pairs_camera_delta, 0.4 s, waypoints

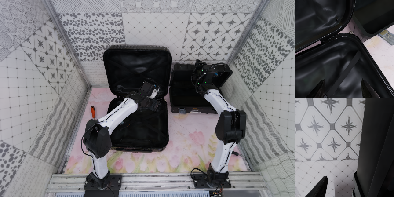R 328 -222 899, 2 -73 68, 1 68 73, 64. L 33 34 861, 36 13 92, 84 39 -38, 54. Camera 895, 0 -62 -78

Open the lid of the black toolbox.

R: position x=+2 y=-30 z=+39 rotation rx=-8.3 ry=+0.0 rz=+0.7 grip=-1 | L: position x=-150 y=-3 z=+1 rotation rx=-5.6 ry=-13.9 rz=-12.0 grip=+1
